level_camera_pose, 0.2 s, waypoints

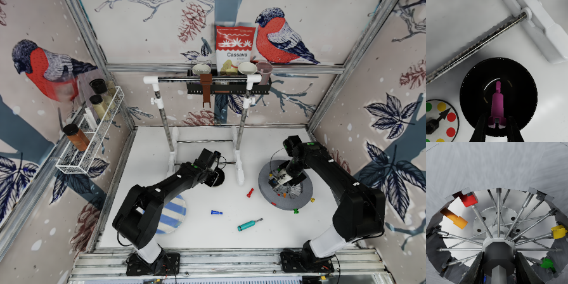R 343 763 396, 0 100 2, -52 -2 85, 32. L 0 796 438, 27 87 42, 84 0 -54, 18. Camera 894, 1 77 63, 100 -1 0
R586691349500600502448498585032 L500699359527587542584500446018

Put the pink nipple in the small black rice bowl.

R585691349501600502448499586000 L500703360528586542584500445000
